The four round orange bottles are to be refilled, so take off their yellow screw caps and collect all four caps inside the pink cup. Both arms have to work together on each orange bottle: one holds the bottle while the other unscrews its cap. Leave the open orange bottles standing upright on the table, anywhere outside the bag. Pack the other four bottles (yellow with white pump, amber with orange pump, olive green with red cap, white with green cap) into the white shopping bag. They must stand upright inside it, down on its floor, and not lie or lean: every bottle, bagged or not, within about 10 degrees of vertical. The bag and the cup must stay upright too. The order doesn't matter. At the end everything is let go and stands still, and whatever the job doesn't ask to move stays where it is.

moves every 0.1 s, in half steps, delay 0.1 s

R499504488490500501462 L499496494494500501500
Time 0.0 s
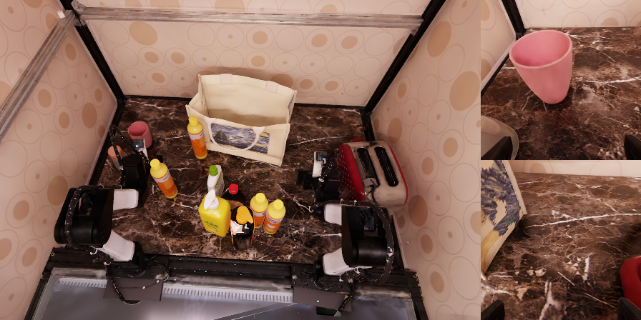C559 R568727377497551586600503502095 L408722388485543589599511512095

R498506476478500502462 L499490486486500501500
R500460480482502502480 L501468486486500499500
R503406494492502501500 L499440492490500499500
R502382496496506500500 L504420496490502499500
R498394482488510501500 L505418492486506497500
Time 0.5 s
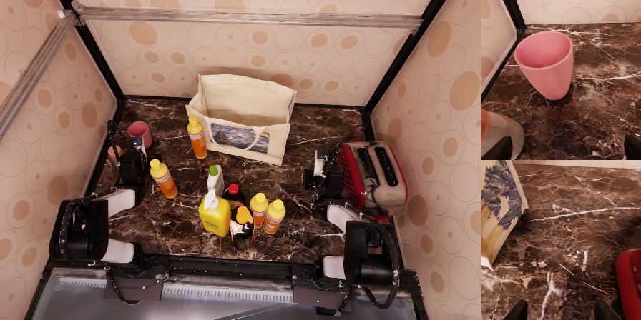C559 R568714375498554584600503501057 L408713387485547587599512511095

R470414450478510502500 L503414484478512496500
R442420431474508502500 L500410476469520495500
R418416411478502502500 L502402452463534495500
R415412399482498502500 L514398429457550496500
R418422388484492499500 L531394395459566495500
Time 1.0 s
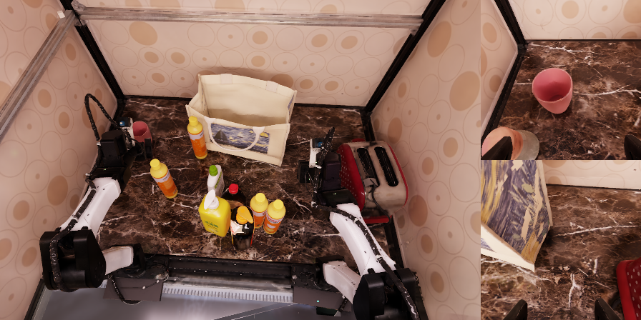C559 R551694364491560580600504508057 L406688384498556583599509496095

R424428382486488497500 L546390374461576495500
R427432376490478495500 L556390355469578493500
R429434374493470493500 L563384344479578490500
R435436369497458492500 L567382344491570489500
R437438367499450492500 L569376346501564490500
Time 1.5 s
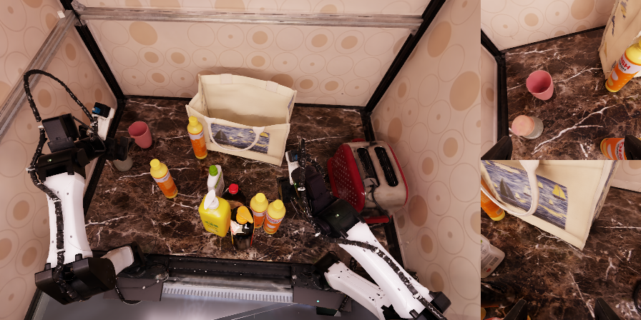C559 R528680339470562572593503537057 L408659364527562574591508460095

R441440367504442496500 L565382362509552493500
R442438364506436498500 L558390379516540497500
R454444377506440501500 L549424412512528497500
R463446391504444504500 L541448438508520497500
R479456421504460504500 L533476463503516494500
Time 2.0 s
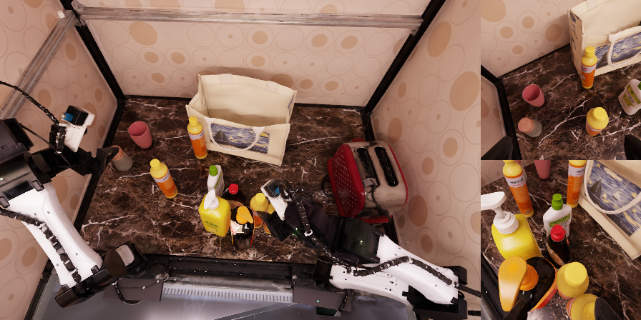C559 R514669312439560552566502575057 L413638347536554576584517448095

R487462443504470504500 L524492478499512492500
R497474470502486504500 L519500486497508492500
R505480490502494504500 L515498491499506494500
R508482499 L513494491502506496500
R508482499 L513494491502506496500
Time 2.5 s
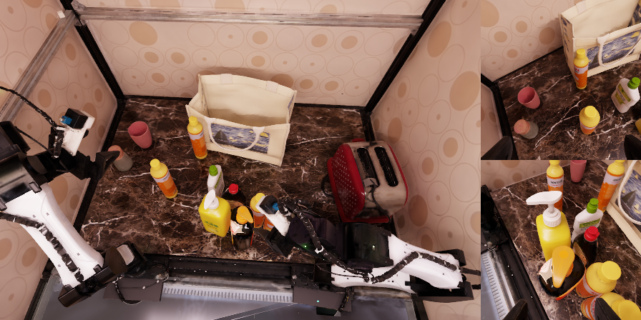C559 R512668306434560546558502581057 L414638345539554574583516446095

R506482499 L511494493502504496500
R506482499 L508496495
R506482499 L504496498
R504486500
R502494500
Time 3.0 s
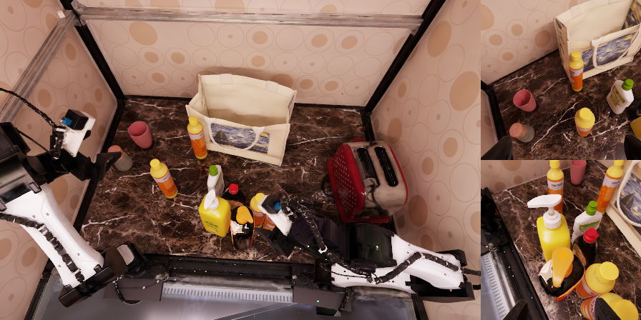C559 R512665306433558546558503581057 L416638345541553574582514444095

hold
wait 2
R488512499502494506500
R476520498505486512500
R467560511507486511500
R462588523507490511500
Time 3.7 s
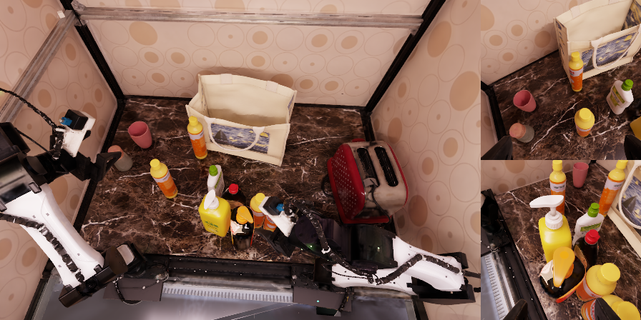C559 R512669307430556545556503583057 L416638345541553574582514444095

R445594535505492508500
R429578540503492508500
R423550541503494510500
R423544539503494508500
R440534527501494506500
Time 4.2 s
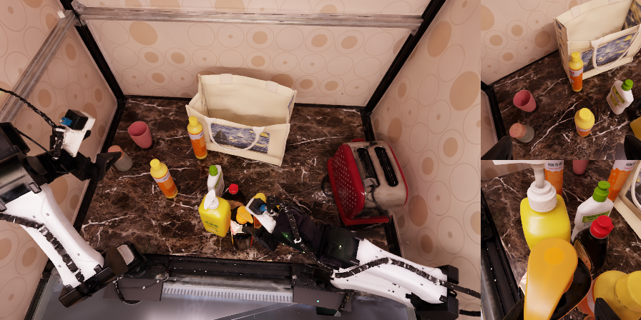C559 R503690315433560545556500583057 L416638344541553574582514444095

R456524520501496506500
R471512510501498508500
R482502505503498508500
R488502503501498506500
R492506503
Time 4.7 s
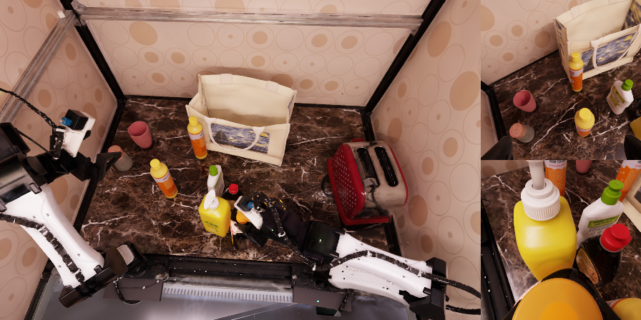C559 R499692317432559544555501583057 L416638344541553574582514444095

R492508501
R494508501
R494508501
R496506500
R498504500
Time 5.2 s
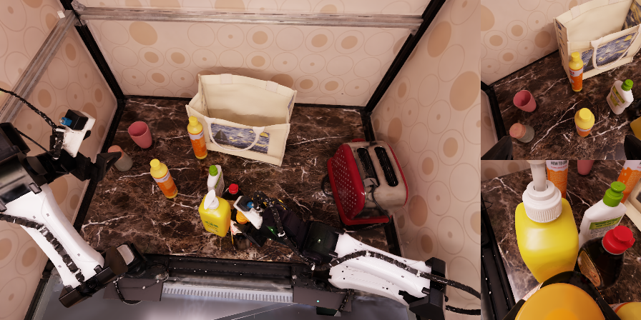C559 R498693317431558544555502584057 L416638344541553574582514444095

hold
hold
hold
hold
R500500500500500500460
R500500500500500500460
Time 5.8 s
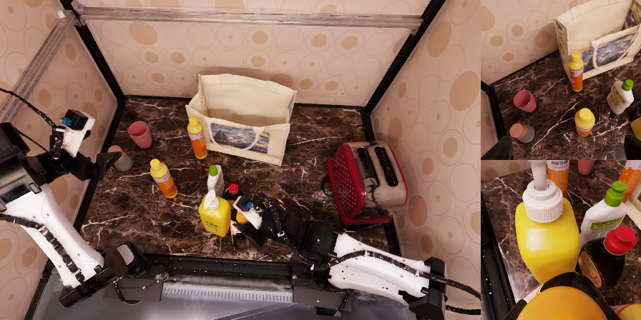C559 R498692317430556544554502584036 L416638344541553574582515444095

R504506500500500498462
R504510498498500496467
R504510498498500496467
R504510498498500496467
R494478502503500508490
R487446507510502519490
R483410507512500527490
R478376506513500535490
R477356490507492540490
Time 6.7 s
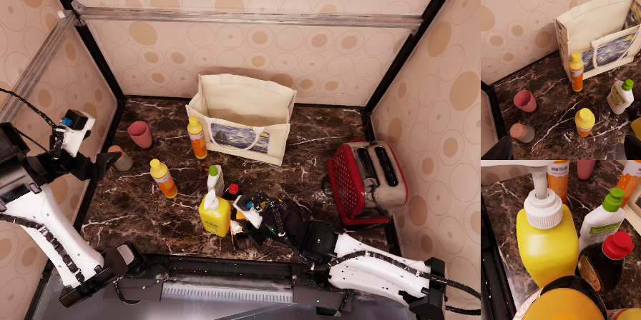C559 R498691317430556544554502584034 L416638344541553574582515445095

R474336476504484544490
R479332460496476543490
R481328445491470541490
R488302451494468543490
R492282458498468544490
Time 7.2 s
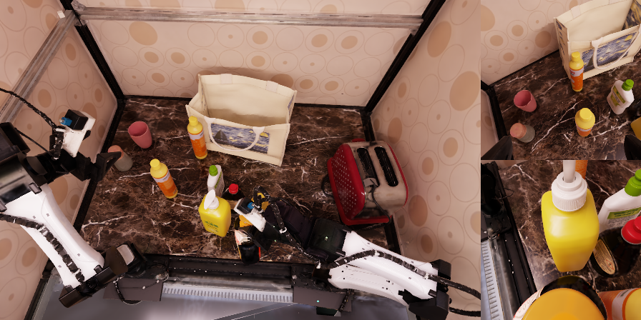C559 R501687308430567526545512589034 L416638344541553574582515445095

R498274474504474546490
R503276484510476543490
R506286496512482543490
R506294503510488541490
R503304516510496541490
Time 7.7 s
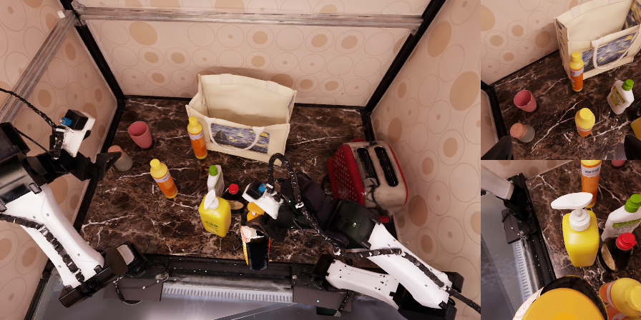C559 R506663309427566517541522588034 L416638344541553574582515445095

R498310522510500543490
R492332523514498545490
R488350519518498543490
R482376504519492541490
R481390490521488538490
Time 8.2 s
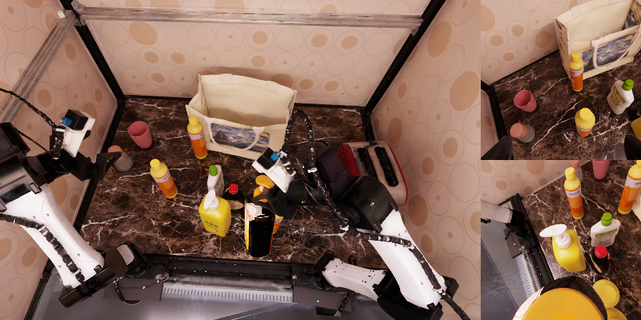C559 R508650317427565521549528583034 L416638344541553574582515445095

R479394484521486538490
R479394484523486538490
R477390488525488540490
R477388490528488542490
R477394492525488540490
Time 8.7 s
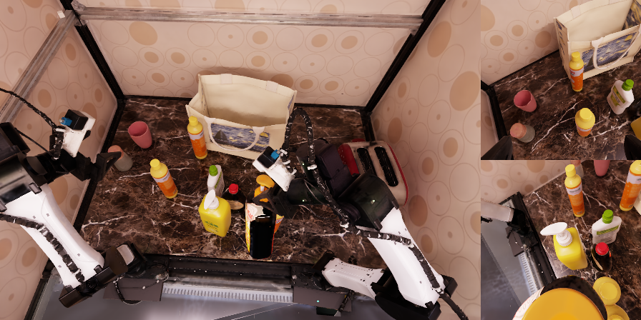C559 R508647315425563519546529584034 L416638344541553574582515445095

R478408496525490536490
R480424502523494530490
R483442509518498523490
R483458515515500517490
R484470519511502513490
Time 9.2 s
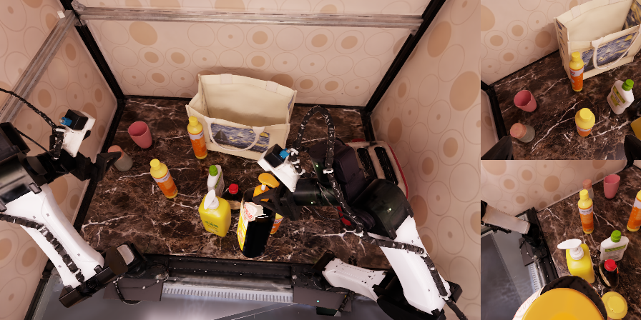C559 R507639313418553519539529587034 L416638344541553574582515445095

R485478517511502509490
R489484515509502507490
R493490513506502503490
R495496510
R497502508
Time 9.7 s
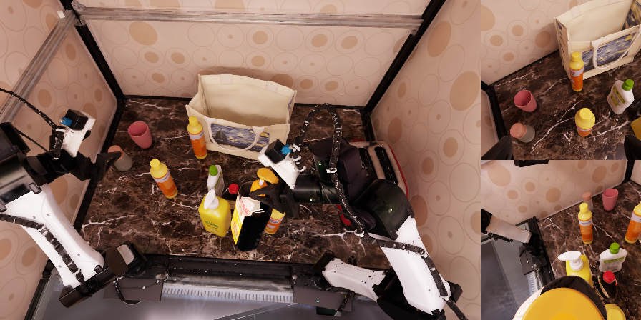C559 R506636315416549522539527588034 L416638344541553574582515445095

R499504506
R499506506
R499506506
R499506506
R500504504
R500504504
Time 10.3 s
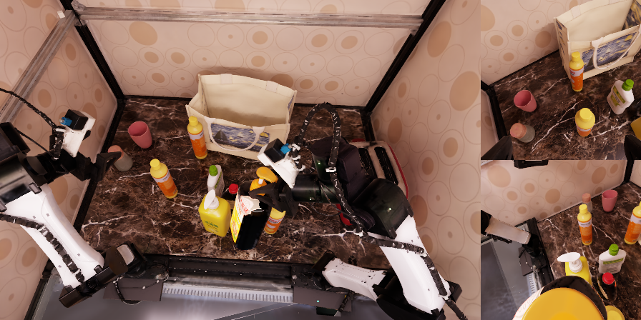C559 R506636315416549522539527588034 L416638344541553574582515445095

hold
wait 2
R499488508502500502490
R496476518504500506490
R498452542513502509490
R501426558521504512490
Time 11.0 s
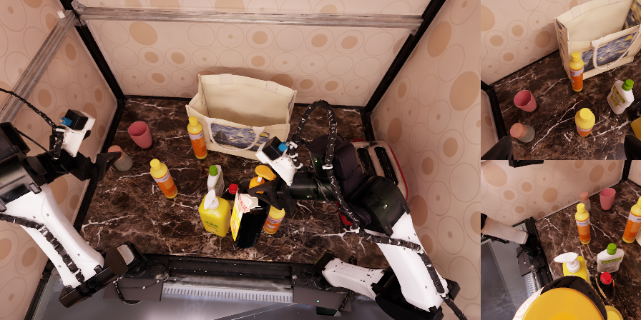C559 R505636321417550525542527586034 L416638344541553574582515445095

R506406572533506513490
R508404576541504511490
R511414579541502509490
R513422583541502507490
R513428583537502507490
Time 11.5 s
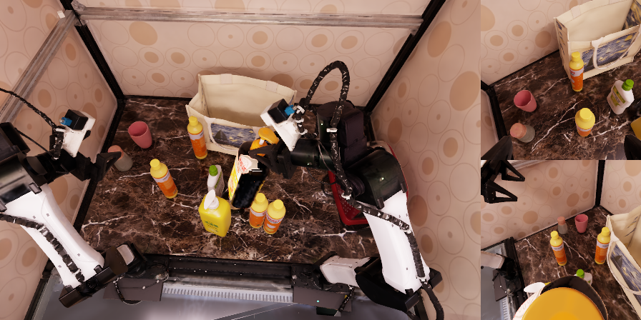C559 R507623341418541541550515585034 L416638344541553574582515445095

R513428581537500509490
R515422579535498511490
R515416577537498515490
R515412577542496517490
R516410575544494516490
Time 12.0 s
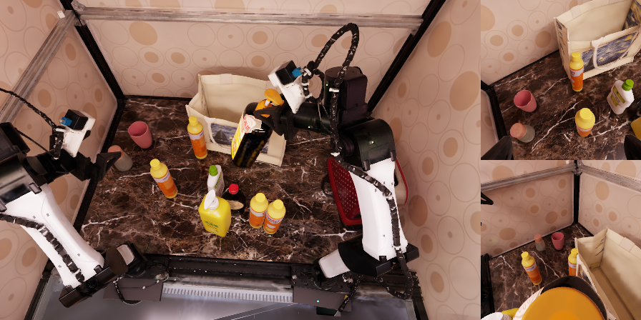C559 R510616361419533549555509583034 L416638344541553574582515445095

R517410577549494514490
R519410577555494509490
R517422577558494503490
R514432575560494499490
R502458568554492495490
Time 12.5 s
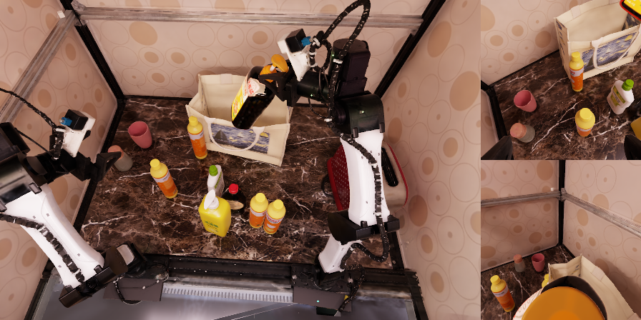C559 R513611384418518554555496584034 L416638344541553574582515445095

R493478563547490492490
R480498552535488491490
R474510546529486492490
R469516539525486492490
R464518531523488492490
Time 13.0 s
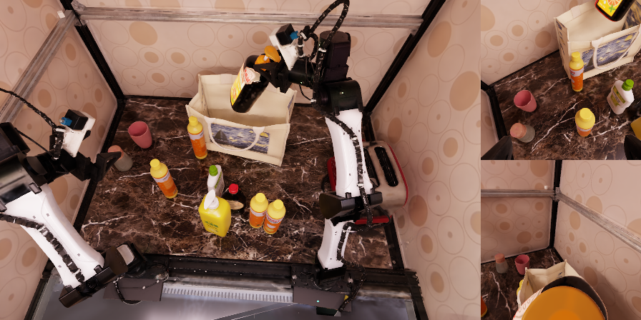C559 R509624401416521551550492586034 L416638344541553574582515445095

R460518525523488492490
R456518522521490490490
R458528524517492491490
R462538529511496489490
R468542531507502489490
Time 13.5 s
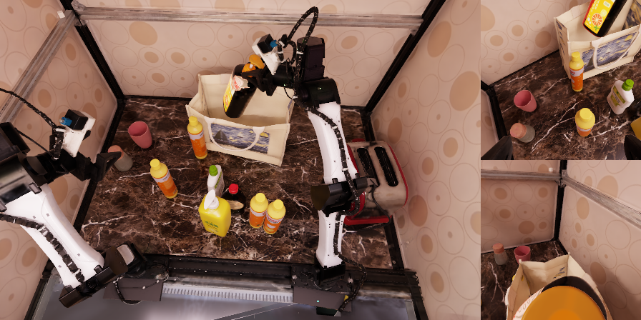C559 R501638407415526545545494589034 L416638344541553574582515445095

R472542530507506487490
R476536526507508487490
R478536524505508488490
R476542524503508488490
R476550528501510486490
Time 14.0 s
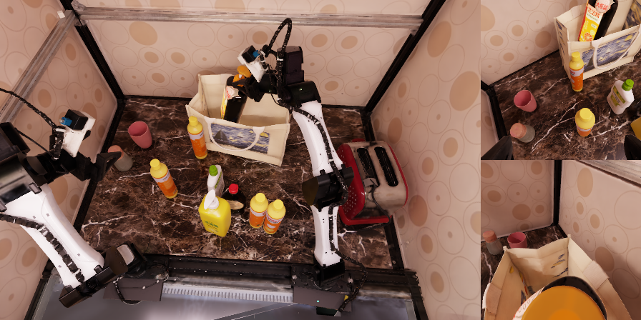C559 R494654414419536546548498588034 L416638344541553574582515445095

R474552530501512486490
R472550530501514486490
R470544529501516486490
R468536527503518488490
R464512523507518493490
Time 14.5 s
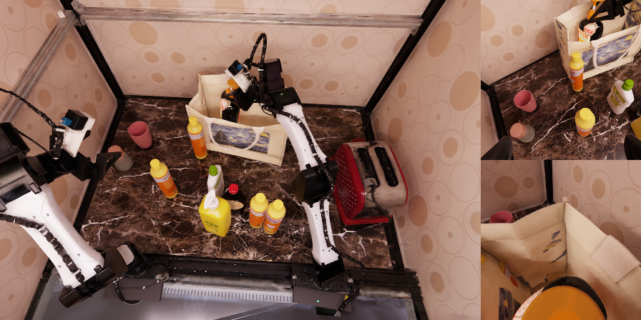C559 R487676421427550547554501584034 L416638344541553574582515445095

R464490521512516497490
R469464519518512502490
R475448518520510504490
R493442511520508504490
R506442505518506502490
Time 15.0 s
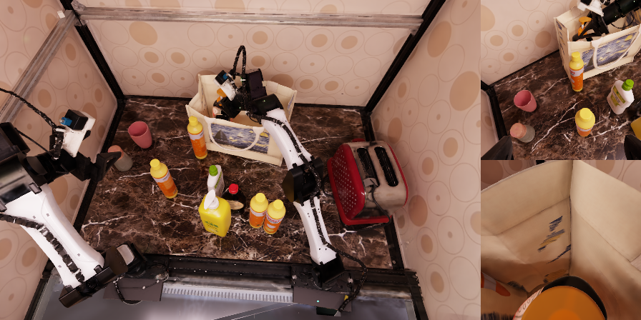C559 R479686423432554549559501581034 L416638344541553574582515445095

R506492505506502499490
R504540504494498495490
R504526500496498496490
R504512500
R506508498
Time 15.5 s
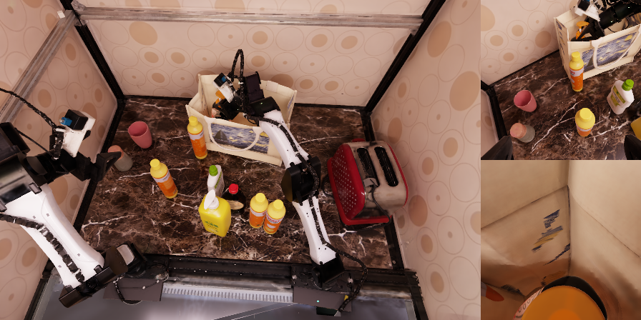C559 R479690425432554549559502580034 L416638344541553574582515445095

R508508495
R508508495
R508508495
R508508495
R505508494
R505508494
R503508494
R503508494
R503508494
R503508494
R503508494
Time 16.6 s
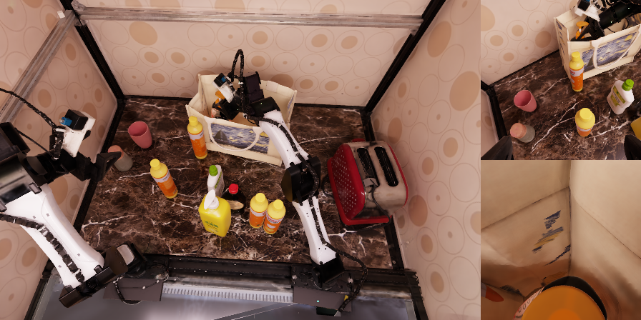C559 R479690425431554549559501581034 L416638344541553574582515445095

R504508496496500496522 L502504498
R504508496496500496522 L503506494498502500500
R504508496496500496520 L503506494
R507522493492502495500 L504508496
R509534493487504493500 L504506496
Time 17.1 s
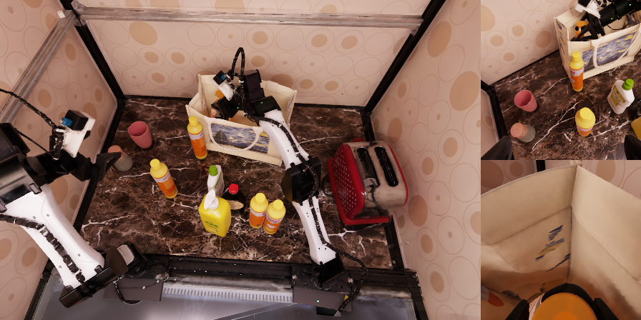C559 R478687425430551550557499582055 L416638344541553574582515445095

R507534493487504493500 L504506496
R506528496490504495500 L504506496
R506518499494504499500 L504506496
R510506497 L504506496
R515494493500502502500 L504506496
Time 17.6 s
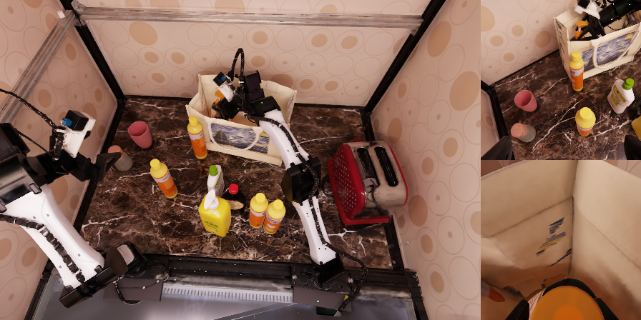C559 R479691423431555548558501582055 L416638344541553574581516444095

R527470486 L504506496
R539450481506502505500 L504506498
R555432481507506509500 L502504498
R565422483507510511500
R571416484503520516500
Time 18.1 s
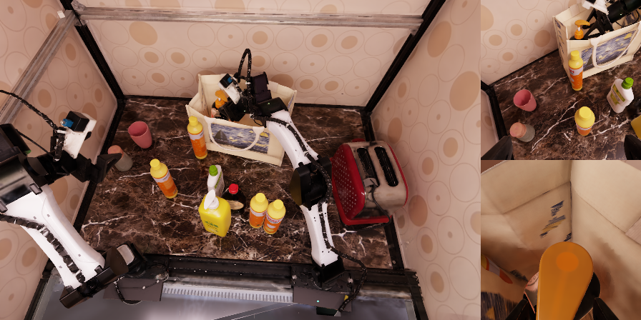C559 R489682418432553551561502579055 L416638344541554574581515444095

R571414484500530518500
R553422459493534515500
R537432439487538509500
R511452397484534499500
R486470361481528490500
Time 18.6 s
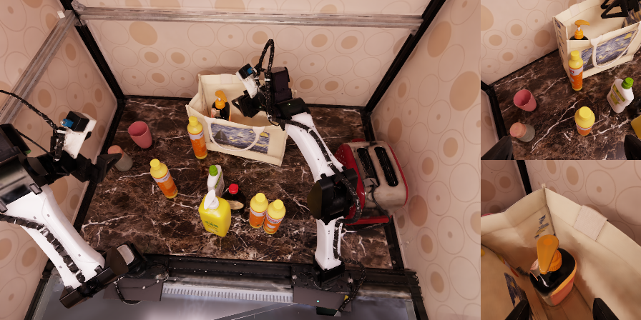C559 R499666409439550561573506568055 L416638344541554574581515444095

R470498334478520482500
R470514330478516478500
R480532333478512476500
R486544337478508476500 L504502498
R489546348482504479500 L504500498
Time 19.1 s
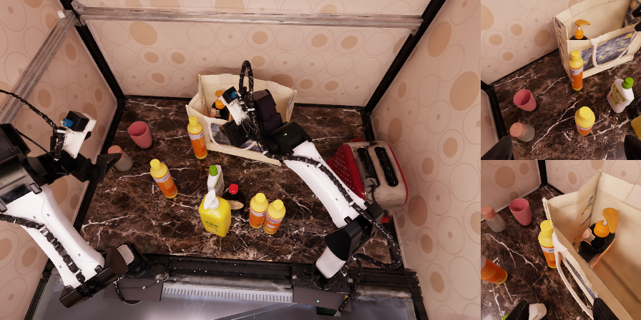C559 R488662367445562556573504568055 L416638344541554574581515444095

R490544360485500483500 L504500496
R495536398489500487500 L504500496
R498530430491502489500 L504500496
R503528470493506493500 L504500496
R505528492495508492500 L504500496
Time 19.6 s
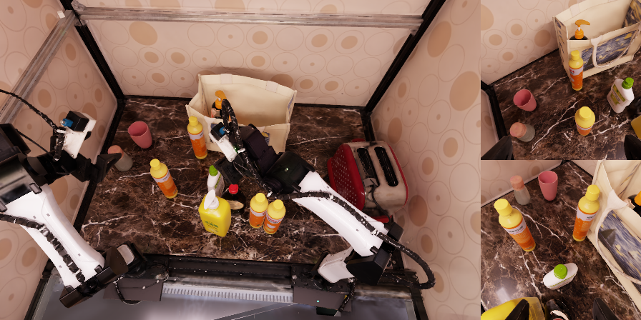C559 R486664348445567550569503572055 L416638344541553574581515444095

R506526501496508494500 L504502498
R502520504496506494500 L504502498
R500518502496506496500 L504504498
R500518502496504496500 L502504498
R500516502498504496500 L502504498
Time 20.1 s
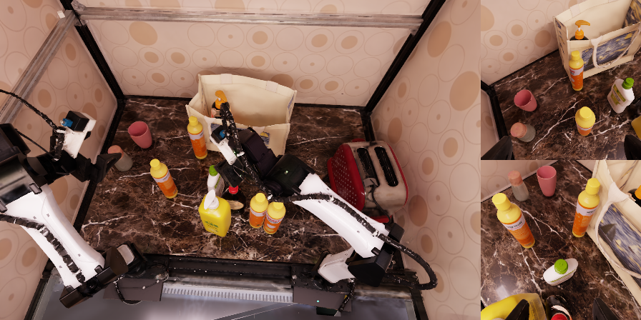C559 R487665348447568551571502571055 L416638344541553574581516444095

R498516502 L502504498
R498512502 L502504498
R498508502 L502504498
R498508502 L502504498
R496506502 L502504498
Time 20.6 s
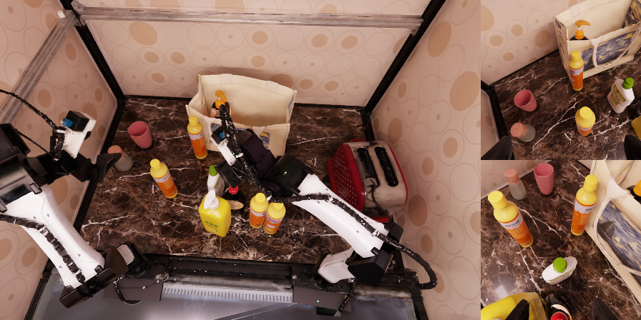C559 R487666348448568552572502570055 L416638344541553574581516444095

R496506502 L502504498
R498506502 L502504498
L502502498
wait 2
R494506504504500506500
R489512509507502511500
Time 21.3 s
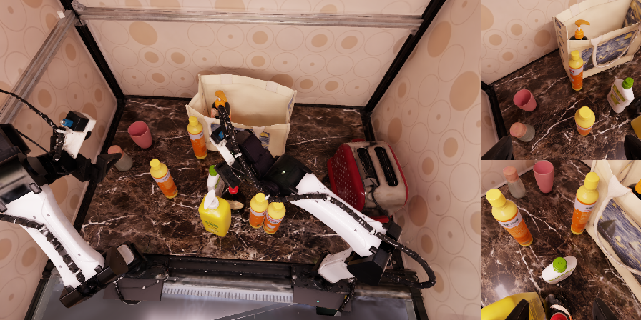C559 R486670349449570551572502570055 L416638344541554574581515444095

R487540511509502511500
R487548509511502515500
R481554516511502515500
R472554524511502515500
R454544544511502517500
